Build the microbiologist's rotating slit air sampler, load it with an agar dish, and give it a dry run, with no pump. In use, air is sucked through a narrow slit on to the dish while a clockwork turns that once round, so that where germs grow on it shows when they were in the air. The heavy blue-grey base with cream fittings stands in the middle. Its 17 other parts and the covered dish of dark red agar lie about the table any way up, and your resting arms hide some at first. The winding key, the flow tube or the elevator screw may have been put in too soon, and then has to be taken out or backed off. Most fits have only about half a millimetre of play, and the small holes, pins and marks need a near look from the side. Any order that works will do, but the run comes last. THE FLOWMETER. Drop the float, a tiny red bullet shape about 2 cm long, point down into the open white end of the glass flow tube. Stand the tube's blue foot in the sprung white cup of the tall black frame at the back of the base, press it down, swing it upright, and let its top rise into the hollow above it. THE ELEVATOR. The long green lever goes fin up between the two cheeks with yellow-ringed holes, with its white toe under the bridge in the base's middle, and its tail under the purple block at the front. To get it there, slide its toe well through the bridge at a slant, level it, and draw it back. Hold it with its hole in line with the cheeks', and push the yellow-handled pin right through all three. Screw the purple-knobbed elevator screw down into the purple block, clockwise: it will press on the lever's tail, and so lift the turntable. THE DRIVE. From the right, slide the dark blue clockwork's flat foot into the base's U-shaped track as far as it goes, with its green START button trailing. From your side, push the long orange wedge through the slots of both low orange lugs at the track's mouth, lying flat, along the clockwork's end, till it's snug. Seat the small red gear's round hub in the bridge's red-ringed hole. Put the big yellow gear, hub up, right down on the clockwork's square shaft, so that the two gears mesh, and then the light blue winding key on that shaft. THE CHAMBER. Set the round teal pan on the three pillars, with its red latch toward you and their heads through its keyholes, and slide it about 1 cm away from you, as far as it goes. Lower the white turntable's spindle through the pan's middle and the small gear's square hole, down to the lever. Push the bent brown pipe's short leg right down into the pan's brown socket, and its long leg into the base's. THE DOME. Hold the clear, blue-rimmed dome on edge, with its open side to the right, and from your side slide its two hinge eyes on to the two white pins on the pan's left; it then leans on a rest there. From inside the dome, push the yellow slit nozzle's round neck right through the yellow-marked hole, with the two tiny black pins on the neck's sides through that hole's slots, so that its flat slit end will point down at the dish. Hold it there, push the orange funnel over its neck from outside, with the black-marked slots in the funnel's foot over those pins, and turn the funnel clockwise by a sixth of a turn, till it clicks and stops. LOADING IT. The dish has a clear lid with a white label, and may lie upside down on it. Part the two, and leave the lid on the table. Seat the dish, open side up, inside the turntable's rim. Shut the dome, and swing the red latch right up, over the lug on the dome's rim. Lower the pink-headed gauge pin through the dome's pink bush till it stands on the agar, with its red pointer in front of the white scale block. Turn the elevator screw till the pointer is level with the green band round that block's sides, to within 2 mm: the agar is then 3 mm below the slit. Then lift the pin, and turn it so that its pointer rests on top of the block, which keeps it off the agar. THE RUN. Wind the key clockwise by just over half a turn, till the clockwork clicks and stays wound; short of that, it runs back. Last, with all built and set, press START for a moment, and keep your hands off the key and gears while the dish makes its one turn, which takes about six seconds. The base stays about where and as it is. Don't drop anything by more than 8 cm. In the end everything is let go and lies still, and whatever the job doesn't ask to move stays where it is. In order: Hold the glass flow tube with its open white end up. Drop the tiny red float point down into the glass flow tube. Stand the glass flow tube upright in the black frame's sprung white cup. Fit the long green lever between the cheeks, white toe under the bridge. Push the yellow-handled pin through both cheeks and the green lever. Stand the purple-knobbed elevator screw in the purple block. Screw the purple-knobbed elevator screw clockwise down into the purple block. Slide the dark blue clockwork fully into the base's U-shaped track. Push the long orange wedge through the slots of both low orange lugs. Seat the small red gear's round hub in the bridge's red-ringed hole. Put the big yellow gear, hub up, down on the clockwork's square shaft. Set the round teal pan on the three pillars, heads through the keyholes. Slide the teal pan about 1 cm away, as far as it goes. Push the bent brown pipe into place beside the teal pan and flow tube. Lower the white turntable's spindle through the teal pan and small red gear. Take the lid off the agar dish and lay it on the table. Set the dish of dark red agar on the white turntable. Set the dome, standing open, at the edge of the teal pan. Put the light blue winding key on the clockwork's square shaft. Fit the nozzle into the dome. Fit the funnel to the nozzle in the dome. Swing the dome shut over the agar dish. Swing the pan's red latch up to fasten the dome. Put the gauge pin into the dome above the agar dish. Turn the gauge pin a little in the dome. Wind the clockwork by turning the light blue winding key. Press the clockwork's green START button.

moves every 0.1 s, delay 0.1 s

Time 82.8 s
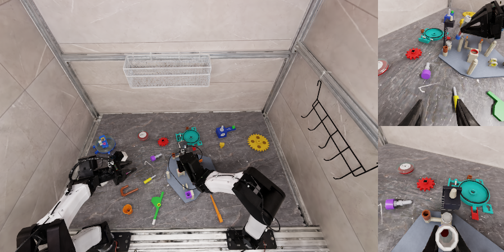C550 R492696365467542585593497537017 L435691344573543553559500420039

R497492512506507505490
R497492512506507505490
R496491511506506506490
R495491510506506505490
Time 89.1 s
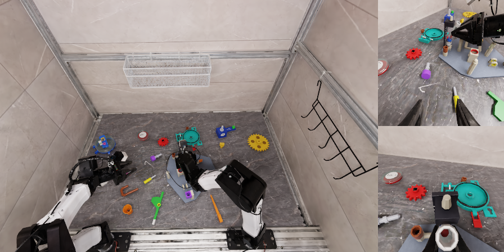C550 R492701373476534591597501525017 L435691344573543554560500420039

R502509499
R501507499
R501507499
R501509498
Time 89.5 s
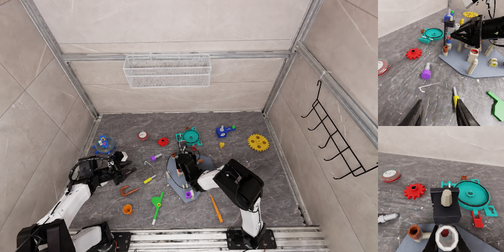C550 R492704373476535591597500525017 L435691344573543554560500420039

R502509498499500499490
R502510498
R502512498497499498490
R502512497497499498490
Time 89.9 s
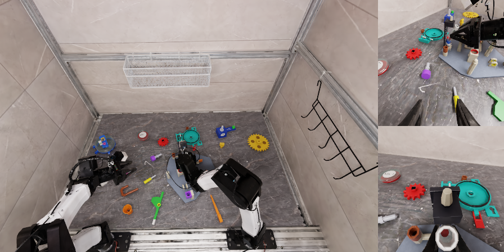C550 R491704374477533591597501525017 L435691344573543554560500420039

R502511497497499498490
R502510497497499498490
R502510497497499498490
R502510497497499498490
R502510497497499498490
R502510497497499498490
R502509497497499498490
